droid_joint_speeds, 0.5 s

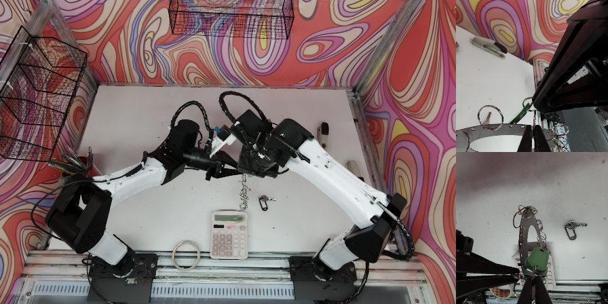R joints 49 90 96 -79 5 58, 228 -75 235, 24 15 -96, -17 -97 -19, 2. L joints -35 91 53 12 63 -11, 232 -41 215, -18 -96 -19, -83 5 56, 2. Camera -123 -5 932, 50 0 -87, 1 -100 1

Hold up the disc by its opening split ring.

[0.00, 0.00, 0.00, 0.00, 0.00, 0.00, 1.00, 0.00, 0.00, 0.01, 0.00, 0.00, 0.00, 1.00]
